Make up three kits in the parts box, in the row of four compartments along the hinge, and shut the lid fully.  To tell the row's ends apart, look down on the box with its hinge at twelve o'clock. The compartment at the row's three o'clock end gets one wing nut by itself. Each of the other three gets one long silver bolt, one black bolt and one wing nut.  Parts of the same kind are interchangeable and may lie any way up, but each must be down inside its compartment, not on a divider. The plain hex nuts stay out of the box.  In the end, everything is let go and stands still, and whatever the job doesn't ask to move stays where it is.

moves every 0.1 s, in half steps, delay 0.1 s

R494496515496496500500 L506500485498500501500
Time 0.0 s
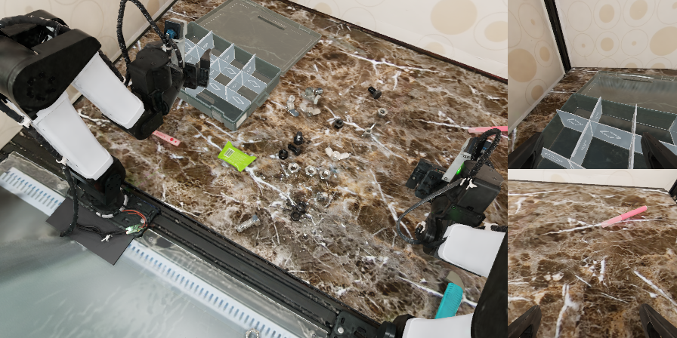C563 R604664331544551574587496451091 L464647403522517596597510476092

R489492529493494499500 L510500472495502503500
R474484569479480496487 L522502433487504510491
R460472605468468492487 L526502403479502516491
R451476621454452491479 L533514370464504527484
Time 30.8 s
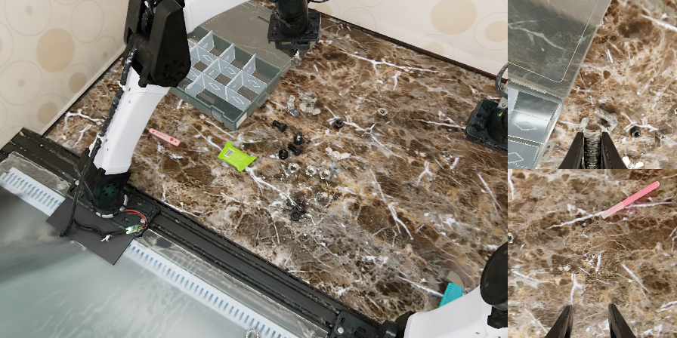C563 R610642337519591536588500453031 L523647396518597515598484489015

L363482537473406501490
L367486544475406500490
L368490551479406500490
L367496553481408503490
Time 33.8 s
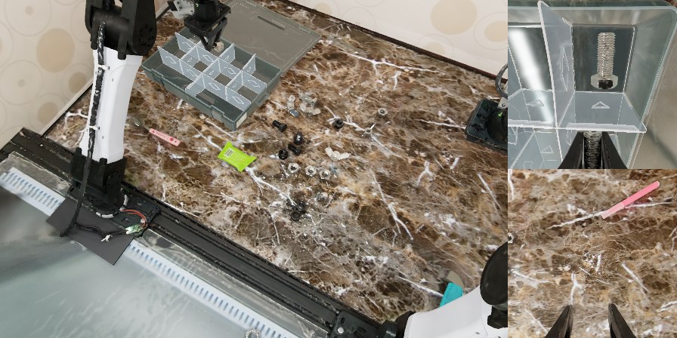C563 R610642337519591536588500453031 L474664420499600499557502582015

L506524515509502495490
L505506513509502495490
L503502510507502496490
hold
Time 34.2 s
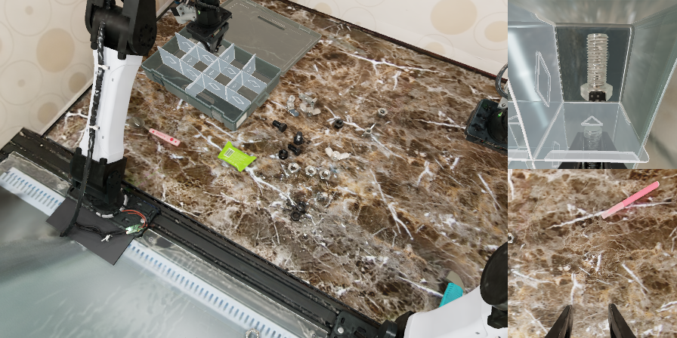C563 R610642337519591536588500453031 L475668422500600502557498582015

hold
hold
L497496499
L497494499
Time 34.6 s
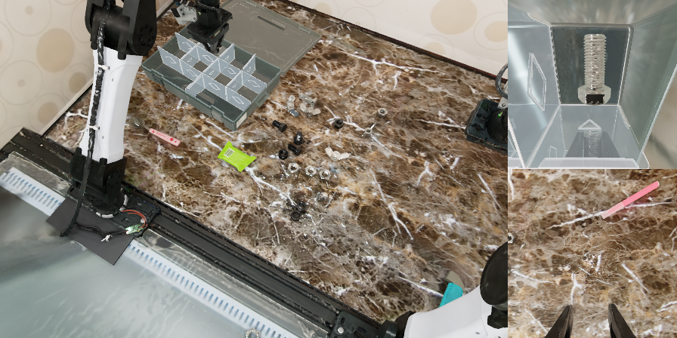C563 R610642337519591536588500453031 L475669422501600502557498582015

L501490502
L502486503
L504486503
L503486501
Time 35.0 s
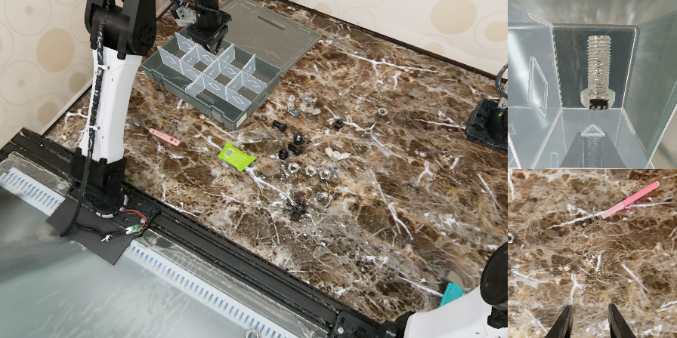C563 R610642337519591536588500453031 L474670422501600502557498582015

L502490499
hold
hold
hold
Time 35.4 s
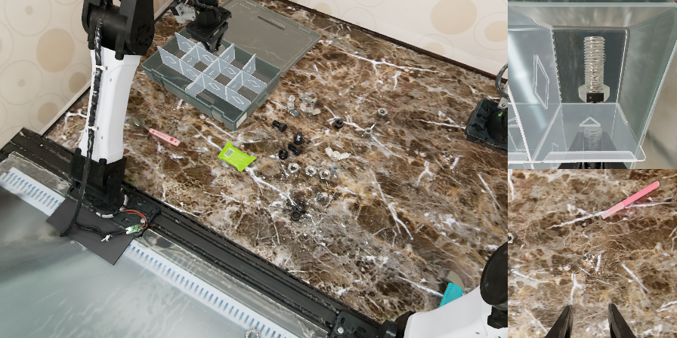C563 R610642337519591536588500453031 L475668422501600504557496582015

hold
L502502499498500501514
L502502499498500501507
L502502499498500501505
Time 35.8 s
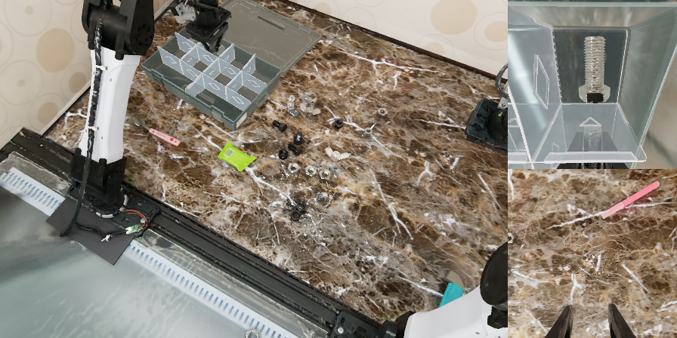C563 R610642337519591536588500453031 L475668422501600504557496582020

hold
hold
hold
hold
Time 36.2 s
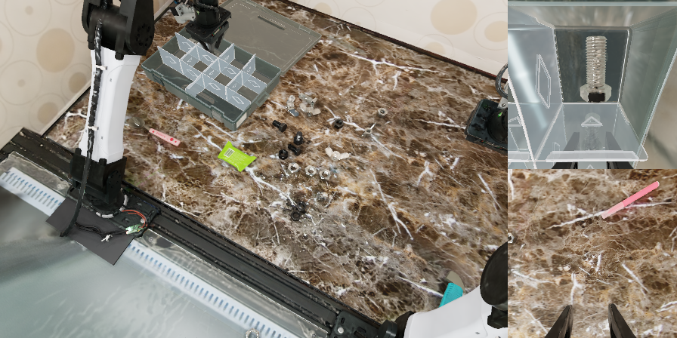C563 R610642337519591536588500453031 L475668422501600503557497582022

L500490500
L500476500
L501440497
L502410495498504501500
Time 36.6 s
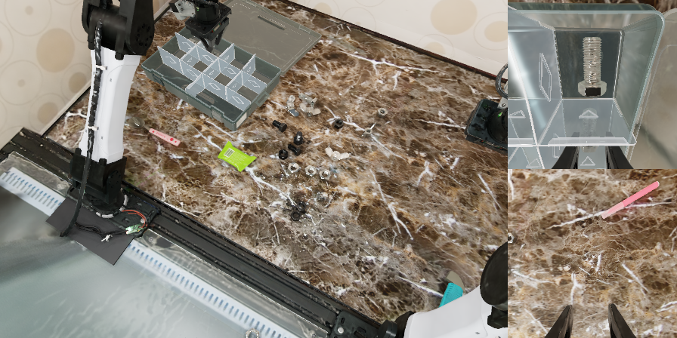C563 R610642337519591536588500453031 L475664423502600504557495582022

L519406464495514503500
L536418432491524505500
L562454385486542508506
L590462358490556508506
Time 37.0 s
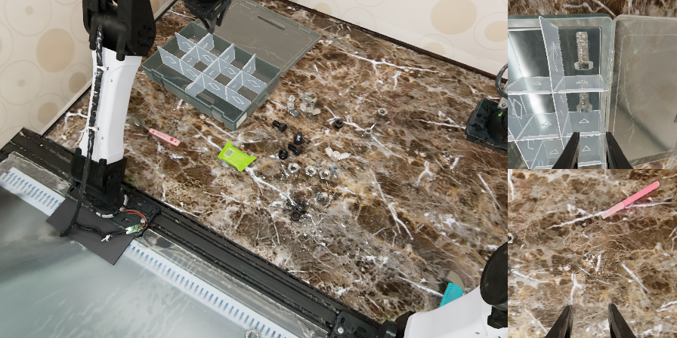C563 R610642337519591536588500453031 L479650420503600505562494578023

L603472347494570506508
L604486350497574504505
L601512361497578504508
L601530368499578503506
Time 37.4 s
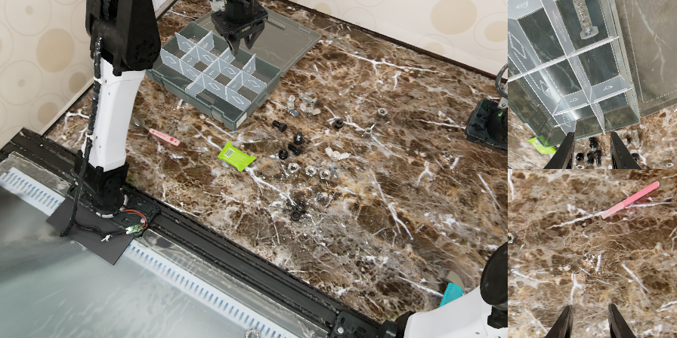C563 R610642337519591536588500453031 L496646395501600500586499551033

L604538374500576500500
L606540374501574497500
L598536388503564496500
L589540400503554496500
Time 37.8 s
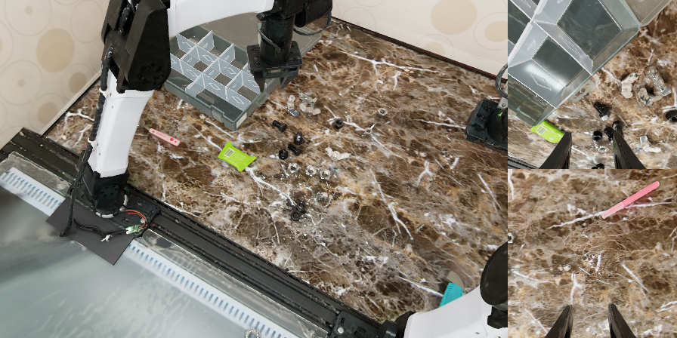C563 R610642337519591536588500453031 L514651372499600499599501512037

L571544422499538498500
L558552436499528503500
L541548459499518503500
L534534474500512500500
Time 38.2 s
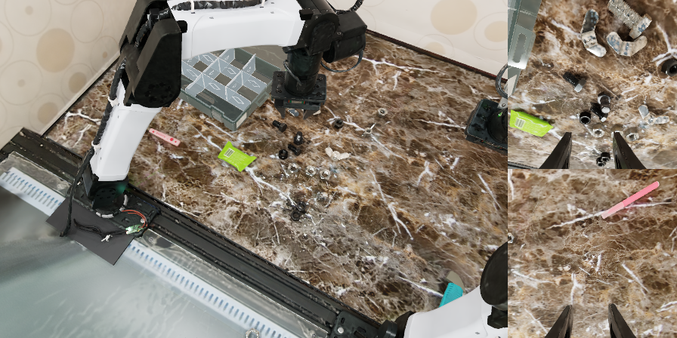C563 R610642337519591536588500453031 L524654358499600499599501490037

L524520489501506497500
L516516496
L512518498
L510518497
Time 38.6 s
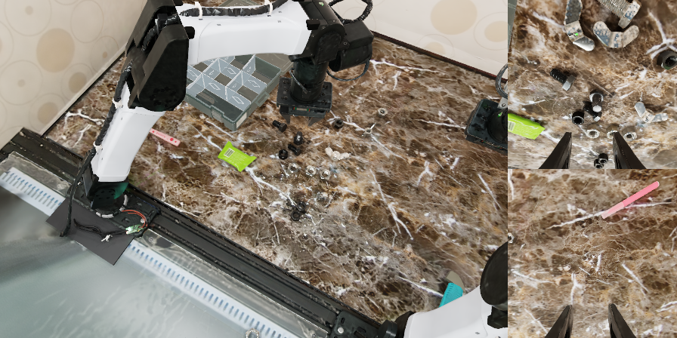C563 R610642337519591536588500453031 L526656356500600499599500487037

L510518497
L508518498
L508518498
L505514497
L501506497
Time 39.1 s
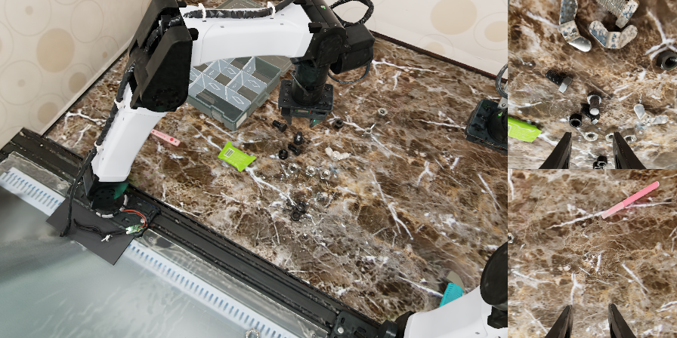C563 R610642337519591536588500453031 L527657356500600499599500487037

L499502498
hold
hold
hold
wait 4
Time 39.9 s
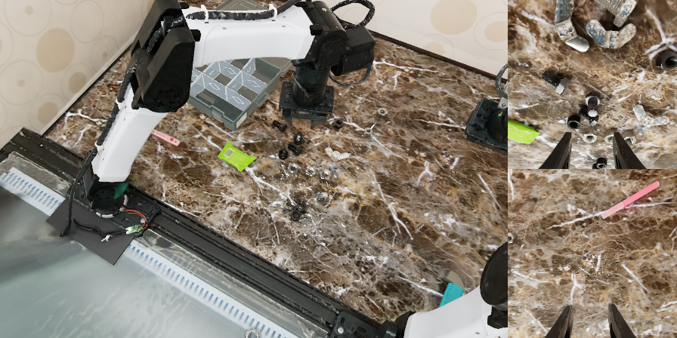C563 R610642337519591536588500453031 L528658355500600499599500486037

hold
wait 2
L500510500
L500524500
L503542501
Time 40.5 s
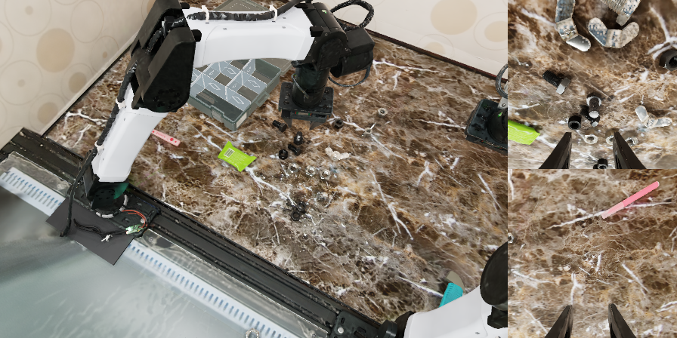C563 R610642337519591536588500453031 L527659355499600499599500486037

L507554501
L511552503
L511550503
L514538504
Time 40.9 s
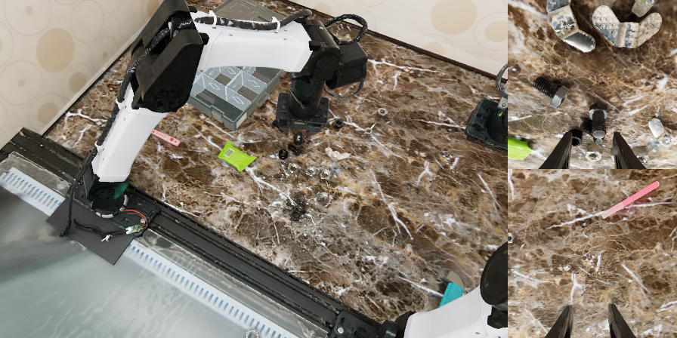C563 R610642337519591536588500453031 L526667355499600498599501486037

L511530503
L511520503
L507514501
L504512500
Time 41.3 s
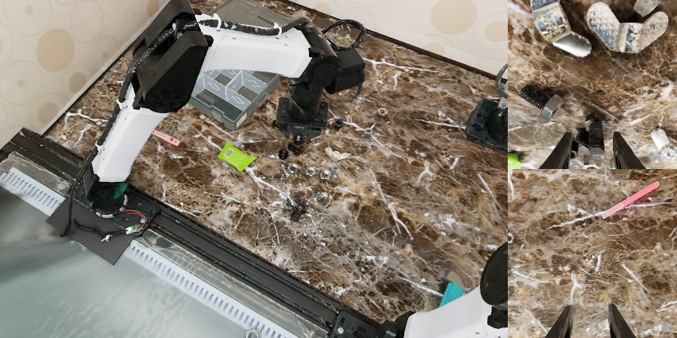C563 R610642337519591536588500453031 L527670355500600499599500486037

L502512499
L500512500
L499512498
L499510498
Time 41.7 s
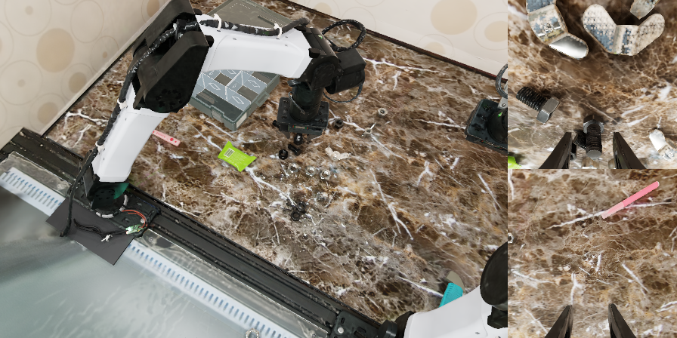C563 R610642337519591536588500453031 L527670355501600499599499486037

L499506498
hold
hold
hold
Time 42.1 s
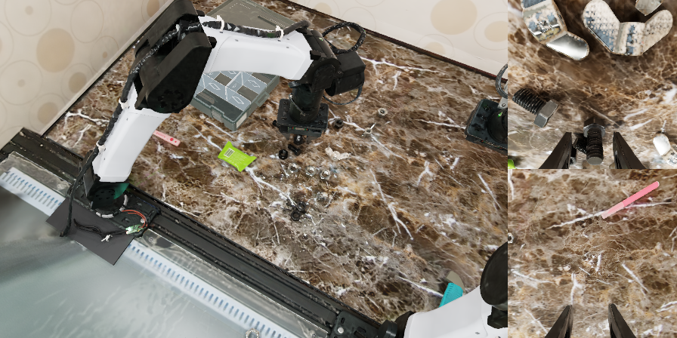C563 R610642337519591536588500453031 L527671355500600499599500486037

L500500500498500501471
L500500500500500500471
L501498502500500500485
L503498501
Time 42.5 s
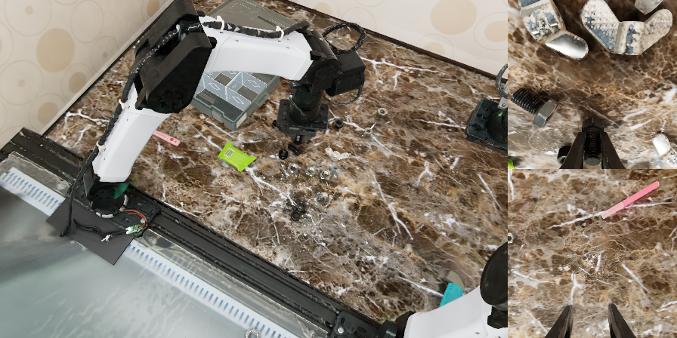C563 R610642337519591536588500453031 L527671355500600499599500486013

L501498502500500500495
L503498501500500500495
L504486503500500500504
L504472503
